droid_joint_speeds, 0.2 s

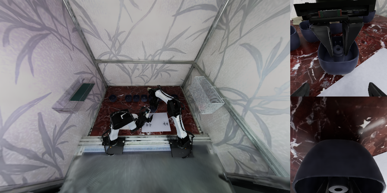R joints 30 136 116 -79 -9 56, 349 -62 56, -20 7 -98, -44 -90 3, 25. L joints -59 112 28 64 -27 -8, 274 -16 66, 81 -50 -30, -52 -85 -1, 80. Camera -140 32 867, 63 0 -78, 3 -100 2

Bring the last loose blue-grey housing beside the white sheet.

[-0.01, -0.02, -0.11, 0.10, 0.00, -0.03, 0.80, 0.01, 0.00, 0.00, 0.00, 0.02, 0.00, 0.15]
